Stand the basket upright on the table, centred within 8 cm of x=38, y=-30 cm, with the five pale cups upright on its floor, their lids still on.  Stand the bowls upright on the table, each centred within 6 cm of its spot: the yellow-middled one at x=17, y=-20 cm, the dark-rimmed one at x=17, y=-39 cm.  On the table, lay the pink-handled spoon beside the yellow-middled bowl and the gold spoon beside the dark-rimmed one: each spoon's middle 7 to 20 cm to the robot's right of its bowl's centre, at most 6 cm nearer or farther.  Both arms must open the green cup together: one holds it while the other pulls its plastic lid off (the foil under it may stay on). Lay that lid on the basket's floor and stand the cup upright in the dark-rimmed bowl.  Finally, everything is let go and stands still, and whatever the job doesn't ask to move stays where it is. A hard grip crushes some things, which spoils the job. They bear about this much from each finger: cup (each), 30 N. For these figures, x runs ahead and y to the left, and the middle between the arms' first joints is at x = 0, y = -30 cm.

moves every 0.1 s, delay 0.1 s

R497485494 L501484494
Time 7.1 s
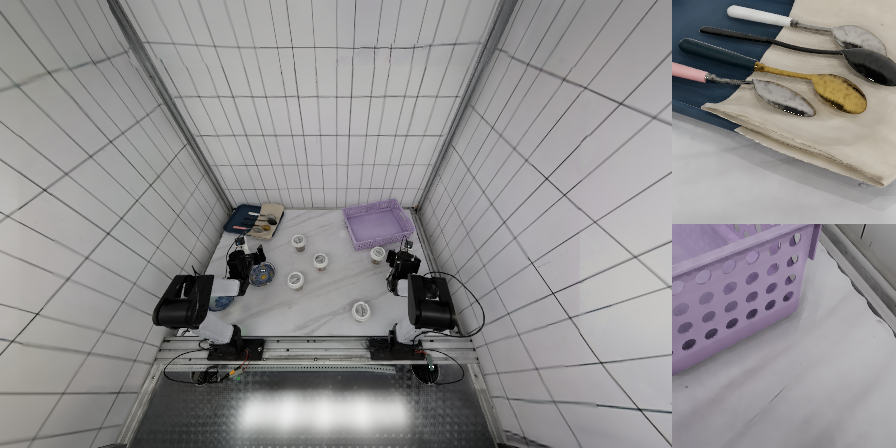C550 R578710374540541582591495459093 L395704380482535592598499520092

R493470487 L502468487
R476456480500495500500 L495461496496491495495
R460453476499490501500 L487467508490482491495
R440476475493481502500 L478491527482472485491
R429498475488474502500 L470509532476466482491
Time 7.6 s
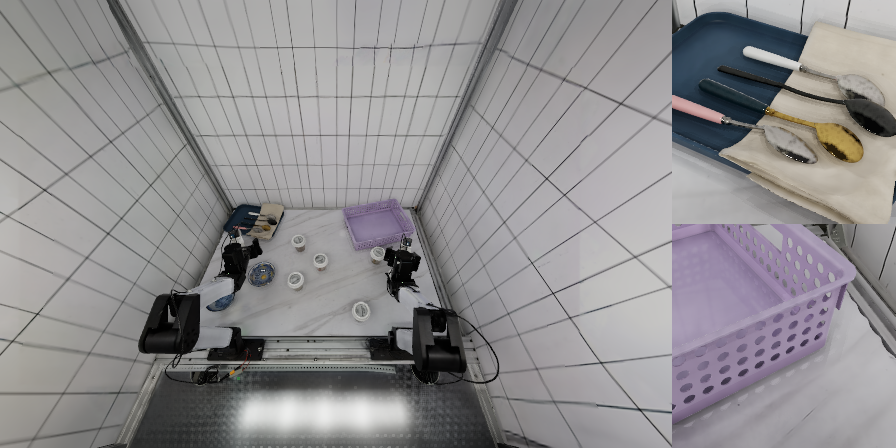C550 R567693368530537588595496469093 L394688384474537589595492531085

R420511478486470501500 L465523532473462480491
R416513478487467501500 L464526528472461479491
R414509479489467501500 L465521526477461477491
R415503480492467501500 L463519523482460474491
R414497482494467501500 L463519520485459473491
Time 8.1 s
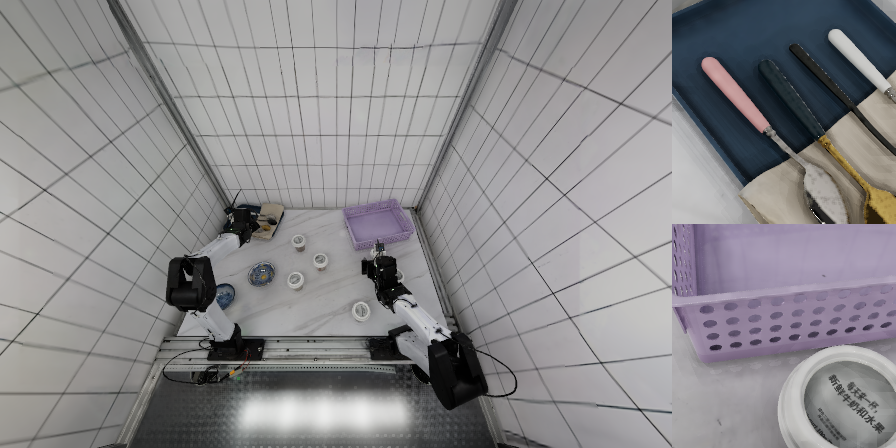C550 R533698358490551585599496514093 L383691406457566562569480569068

R413495483494467500500 L466520520486459472491
R413495483494466500500 L471519517486462473491
R413495483495466499500 L476519512486465473491
R426494485496471500500 L487519494486475480491
R438493488497475500500 L496520477486485487491
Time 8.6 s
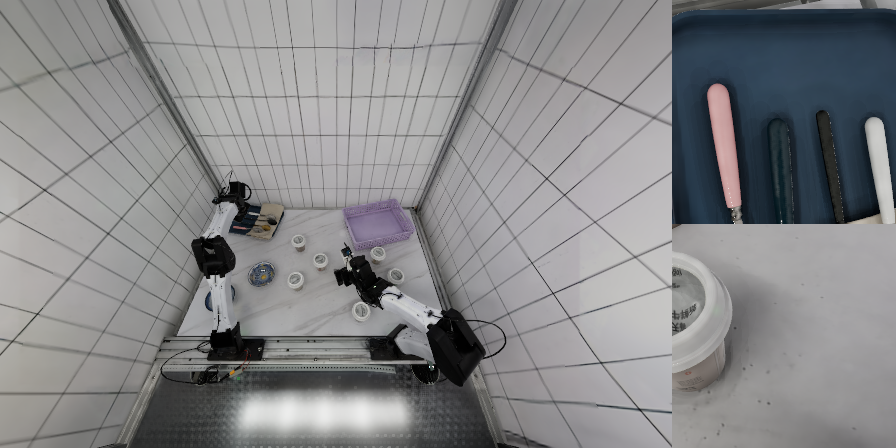C550 R500699350457560568584498555093 L370691426458581542526466590051

R462492493499484501500 L503521464484492492491
R479491497501491501500 L503512474489496496491
R490492498502495501500 L501504484494497498491
R493491499502497501500 L500501489496498499491
R493491500502497501500 L499498493498499500491
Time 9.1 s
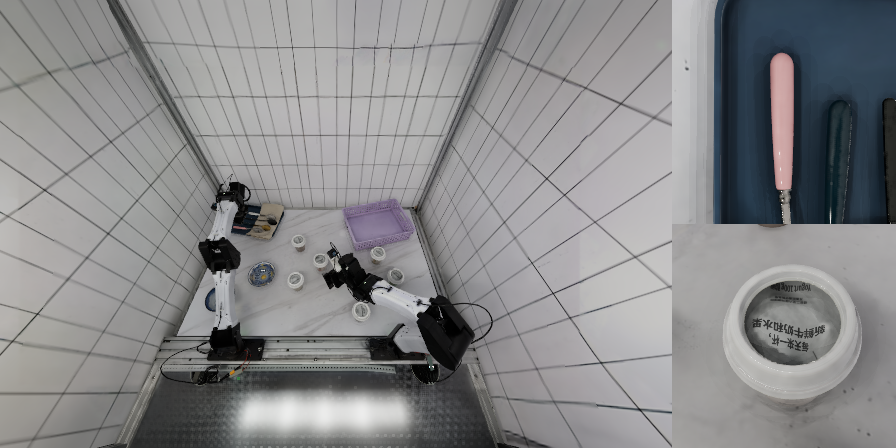C550 R493700349450561561577500564093 L371697418462588528518477596034

R493491500502498501500 L499496496500499500493
R494492501 L499495499
R496494501 L499493500
R499497501 L498491502
L498492501
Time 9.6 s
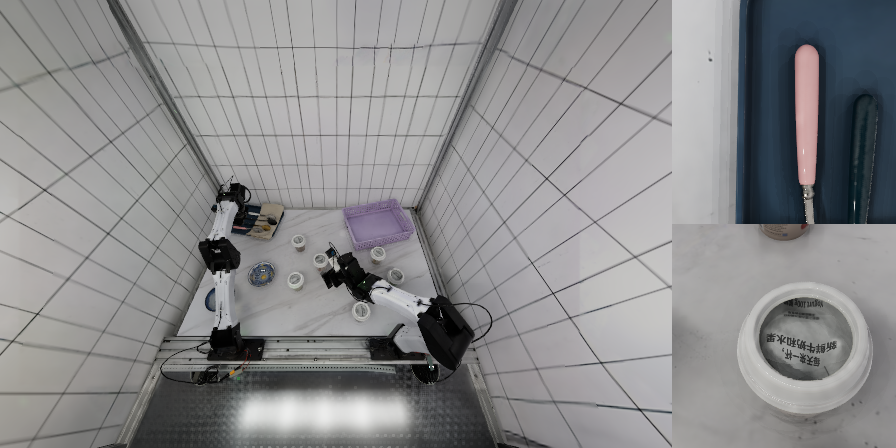C550 R491698349448560561576499565093 L371698416462589526517479596027

L498495501
L498499502
L498501503
L499503502
L499502502
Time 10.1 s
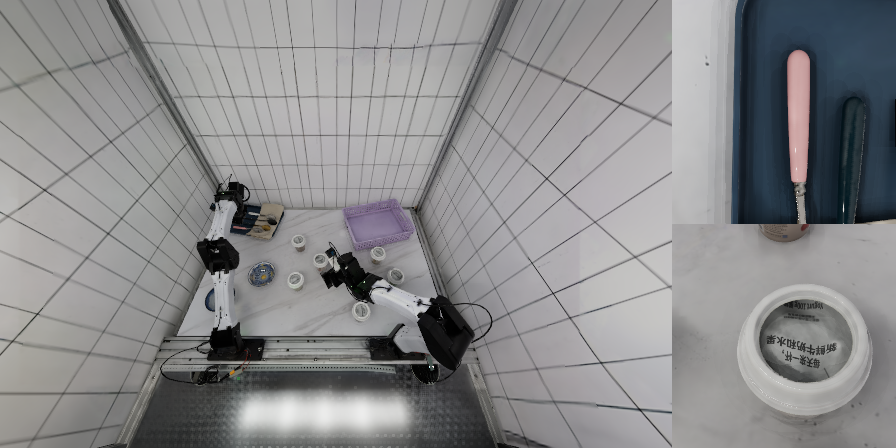C550 R491698349448560561576499565093 L371696416462588528517477596027

L499503502
L499503501
L499503501
L500503501
L500503501
L500503500
L500505499
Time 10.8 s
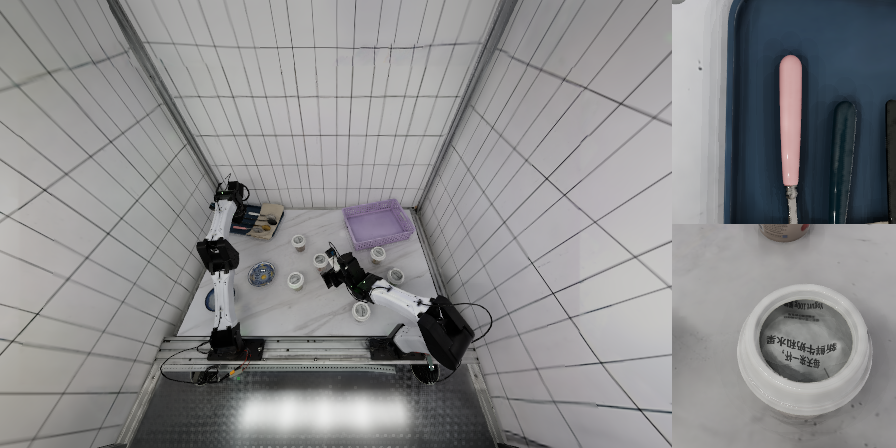C550 R491698349448560561576499565093 L371695417462588529517475595027

L500507499
L500507499
R493511513 L497519506
R485523525500501500500 L494531514500501501500
R479531534 L490543524502501501500
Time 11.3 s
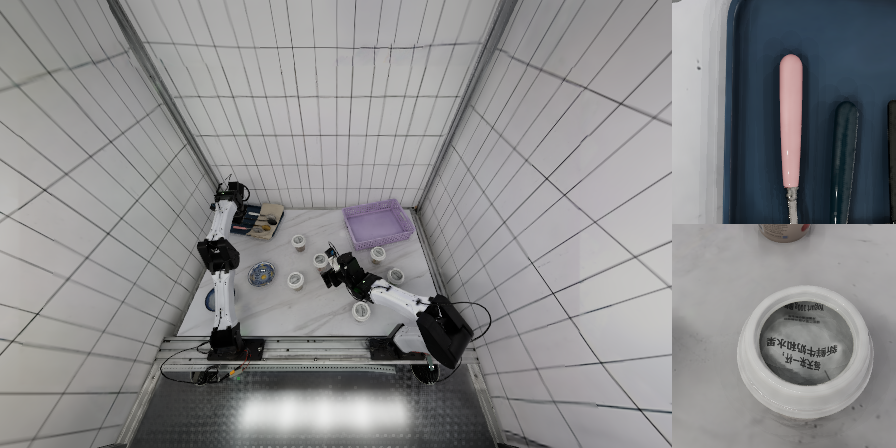C550 R489701351449561560576499566093 L370699418462588528517477596027

R478530536 L487549530504501501500
R480517534504501504500 L487546528504501501500
R481508532505502505500 L490539523504502501500
R484505527505501505500 L494524515503502501500
R486507524504501504500 L497515510502502501500
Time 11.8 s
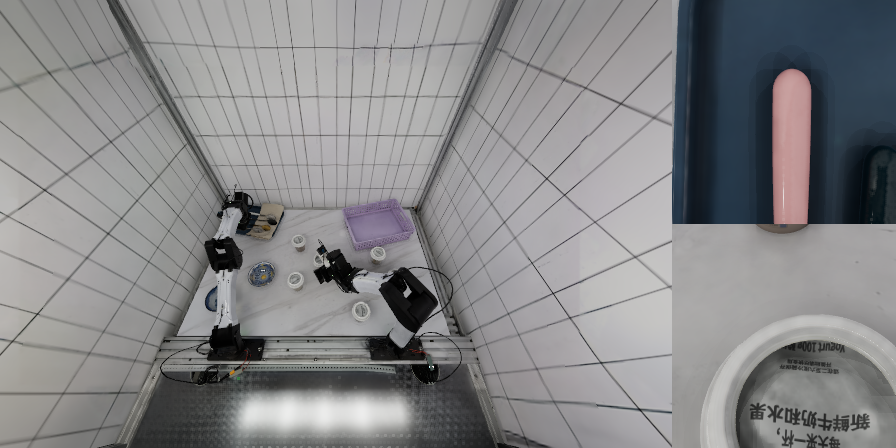C550 R481712361449562559576499565093 L366718425461587528517476596027

R491507518502501503500 L499517505499502500500
R495507515 L499523501497501499500
R499503511 L499519499497501499500
R501503508 L499512499
R503503506501501501495 L500503501
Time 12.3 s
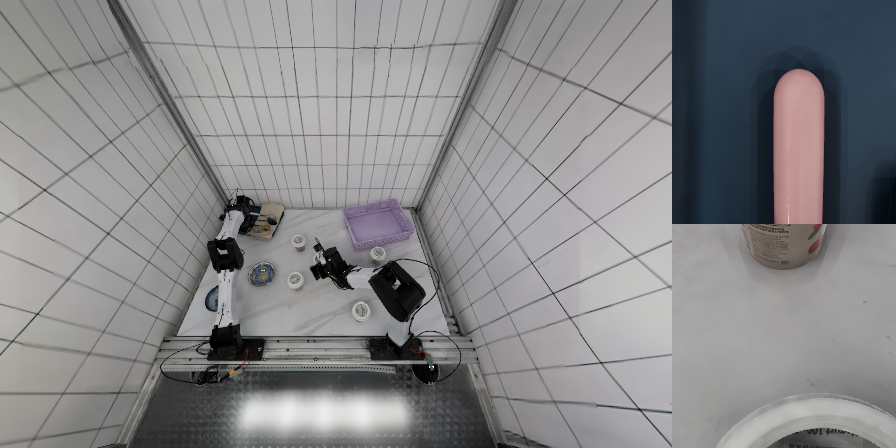C550 R477713365448560560575500566093 L365724426461588527517478596027

R503504505500501500495 L500503500
R504505504500501500491 L501503498
R504505504500501500491 L501503498
R504505504500501500491 L502503497497501499500
R502504502500501500491 L502503496497502499500
